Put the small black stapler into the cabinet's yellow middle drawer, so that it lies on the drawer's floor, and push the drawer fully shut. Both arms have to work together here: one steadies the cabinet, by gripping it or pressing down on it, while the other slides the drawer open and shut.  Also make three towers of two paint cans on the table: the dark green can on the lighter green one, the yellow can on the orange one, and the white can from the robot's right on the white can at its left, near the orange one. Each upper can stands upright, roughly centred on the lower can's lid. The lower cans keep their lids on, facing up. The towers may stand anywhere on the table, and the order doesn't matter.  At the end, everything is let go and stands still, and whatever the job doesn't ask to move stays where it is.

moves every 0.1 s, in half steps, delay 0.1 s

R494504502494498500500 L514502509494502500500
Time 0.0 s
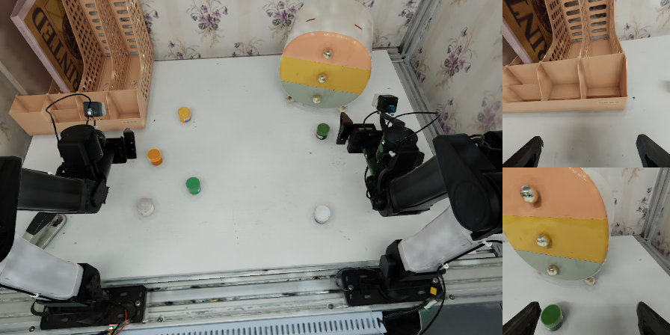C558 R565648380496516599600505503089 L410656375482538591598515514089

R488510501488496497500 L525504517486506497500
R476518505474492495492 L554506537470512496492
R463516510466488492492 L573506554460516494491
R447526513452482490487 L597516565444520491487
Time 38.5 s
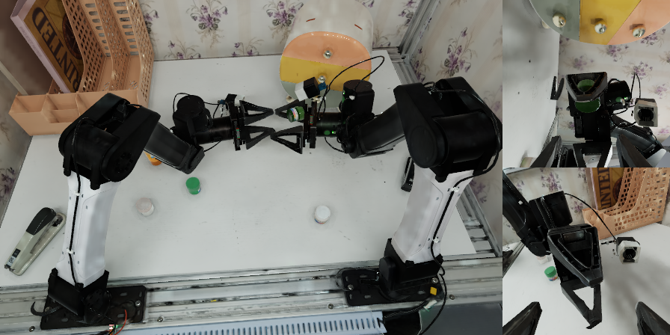C558 R511648373402512513515522596088 L511649375598499518495402518051

R502512496 L511514515490494497500
R502506498 L511512513494494498500
L511512513494494498500
L508510508
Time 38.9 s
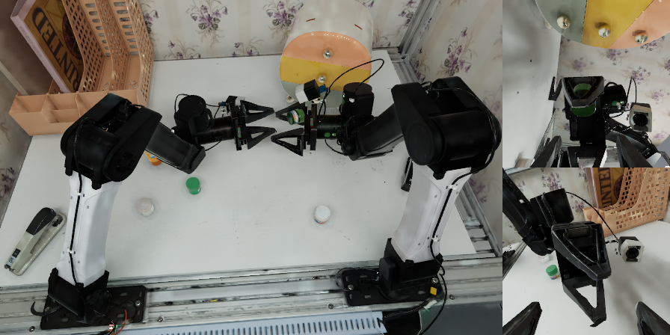C558 R511650373401511512515524596088 L512649376598499520494403523051

L504502506
L502496504
L500492504
L500494500
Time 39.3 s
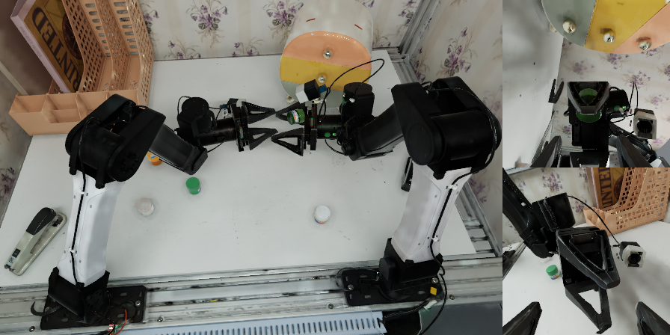C558 R511650373401511512514523596088 L513651377598499522494403525051

hold
hold
hold
hold
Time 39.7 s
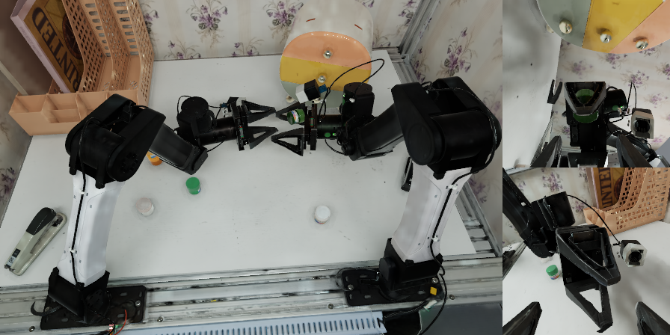C558 R511650373401511512514523596088 L513650377598498522493403524051

hold
L508504500
L518504501
L528506503
L534506506
L532506508
L527508511
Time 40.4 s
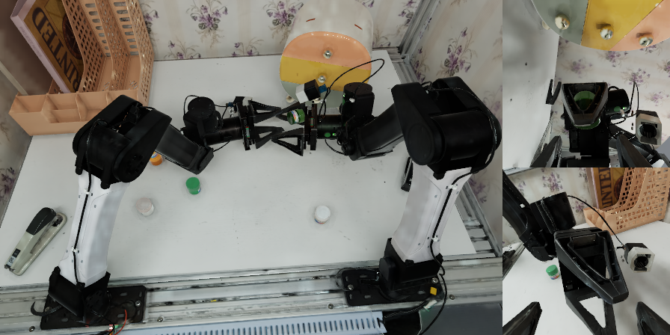C558 R511650373401511512514523596088 L517650377598497520492403522051

L523508511
L521510511496498504500
L520512509496498504500
L520512509496498504500
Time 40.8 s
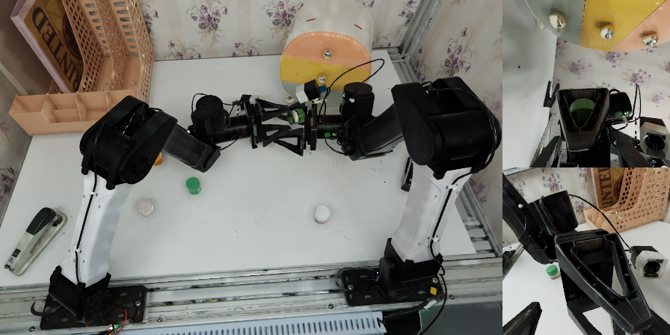C558 R511650373401511512514523596088 L521649378598497520492403522051

L514512507496498504500
L508512506
L502510506
L500510506
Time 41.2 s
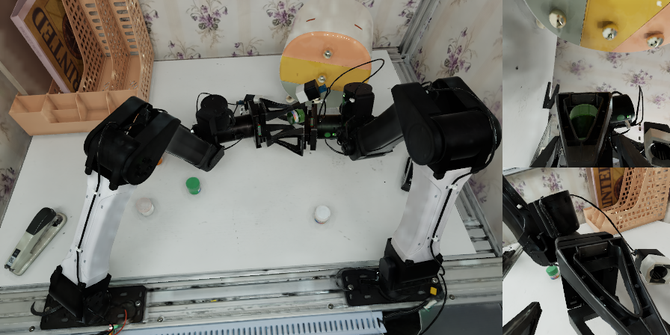C558 R511650373401511512514523596088 L523650379598497521492403522051

L500510506
L500510504
L500508504
L500506502
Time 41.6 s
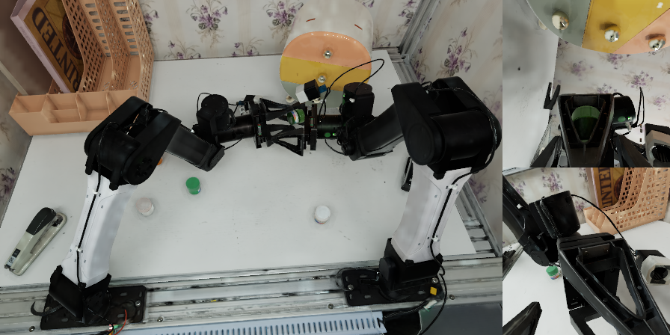C558 R511650373401511512514524596088 L523650379598498521493403524051

hold
hold
hold
hold
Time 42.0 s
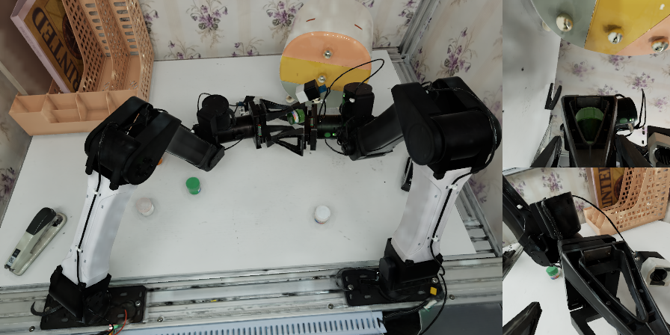C558 R511650373401511512514524596088 L523651379598499521494403524051

hold
L500498500502500500460
L500498500502500500460
L500500500500500500469
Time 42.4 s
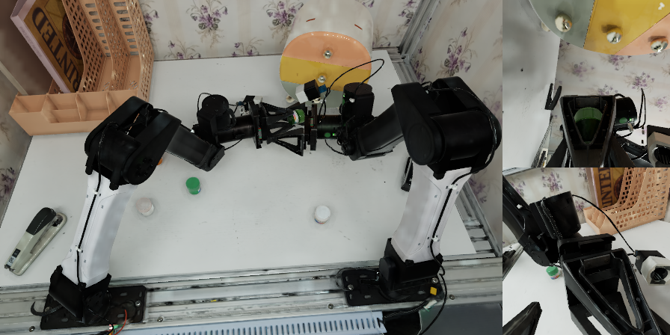C558 R511650373401511512515524596088 L523651379598499521493403524031

L500500500500500500471
L500500500500500500471
L500500500500500500471
L500500500506500502490
L500500498512500503490
L498498496526500505490
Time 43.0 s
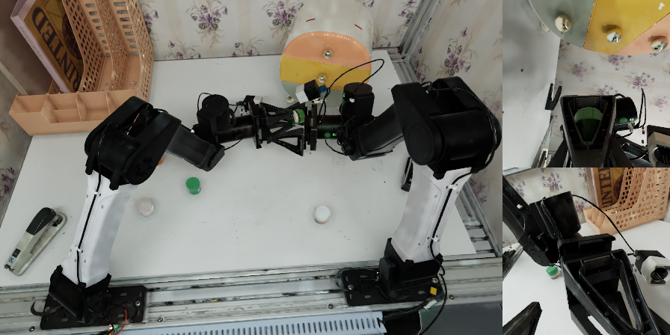C558 R511650373401511512515524596088 L523651379598499521494403523030

L498498494538498508490
L498498492548498510490
L497498490555498513490
L497498488555498513490
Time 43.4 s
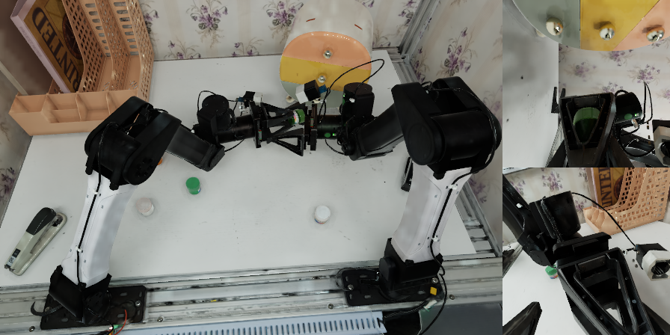C558 R511650373401511513515523596088 L524651379598499521497400508030

L495496488553498513490
L495496488546498510490
L493494488538498508490
L493492488520498505490
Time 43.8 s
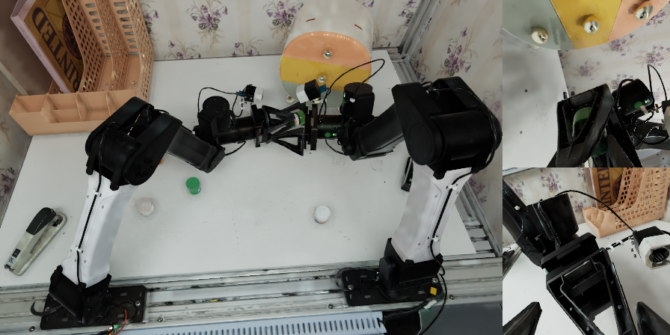C558 R512650373401511513515524596088 L524651378598499521502401483030

L491490486504498500490
L491488484482500497490
L489486479466500492490
L487484479454500492490
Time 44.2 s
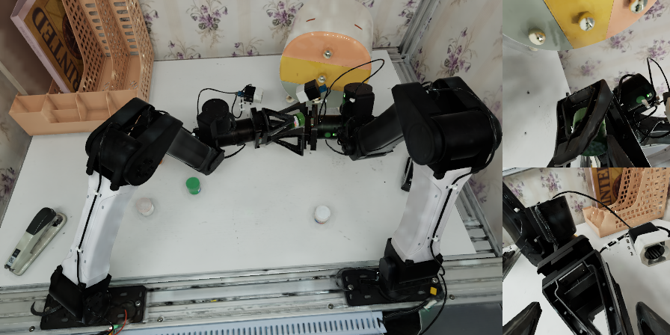C558 R512650373401512513515525596088 L523652377598499521503402480030

L487482479452500490490
L491480484460500490490
L493476486468500490490
L495472490480500493490
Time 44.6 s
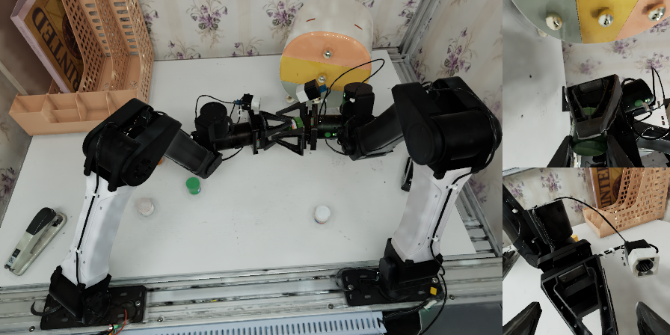C558 R512650373401511513515524596088 L522654375598500521500400500030

L495470490488500493490
L496466492494500494490
R500504498 L496466492496500494490
L496464492
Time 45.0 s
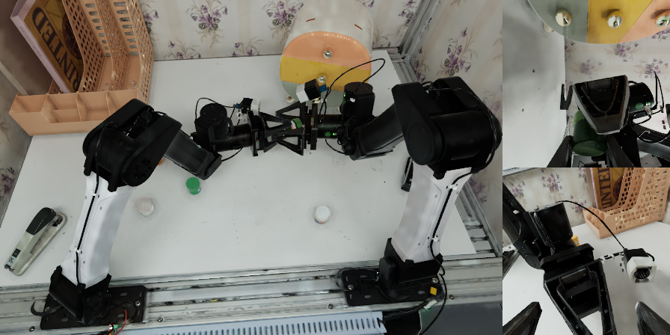C558 R512649373401511513515523596088 L522654375598501522500400506030

L496464492
L498466494
L500474496
L500488498
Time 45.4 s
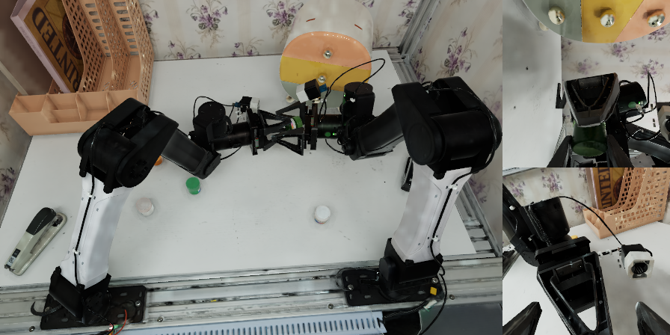C558 R512649373401511513515523596088 L521651374598500522498400507030

hold
hold
hold
hold
hold
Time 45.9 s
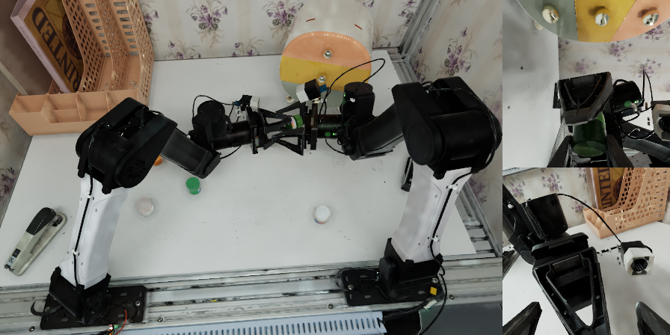C558 R512649373401511513515523596088 L521650374598499522497400507030

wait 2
L496504500
L492504500
R500502498 L482506501
L474504503502500502490
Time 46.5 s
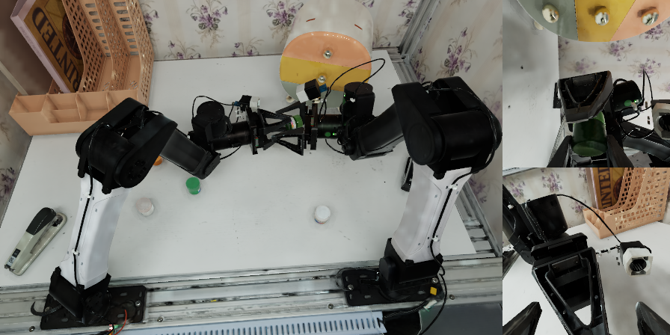C558 R512649373401511513515523596088 L521650373598499522497400507030

R502500498492502502500 L466502502512502503490
R502500498486504501500 L458498506520502503490
R502498500478506505500 L456492506534502504490
R502494502474508507500 L460490502546504506490
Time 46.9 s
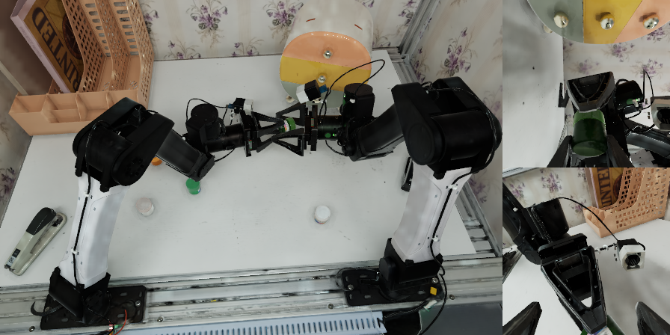C558 R512650372401511512515527595088 L517653374597500523499400505030

R502490504468512508500 L466488498558506509490
R502492506461514510500 L472488495568506511490
R501490510455516512500 L480486493577506514490
R503490512451518512500 L486486491583506514490
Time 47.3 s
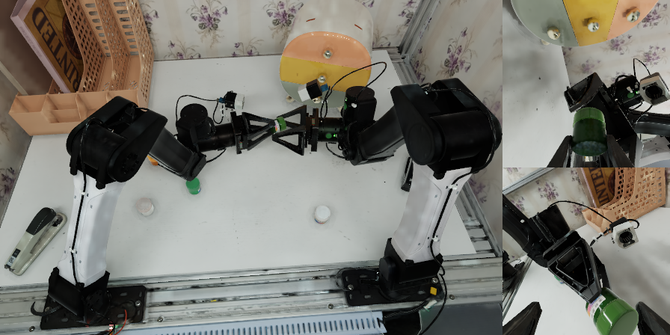C558 R512650372401510514517541590088 L512653374597499522503401486030

R503490514447520513500 L492484492589506517490
R503490512445522513500 L494486492591504517490
R503488514445522513500 L494486492595504519490
R501486514443522515500 L494488494595504519490
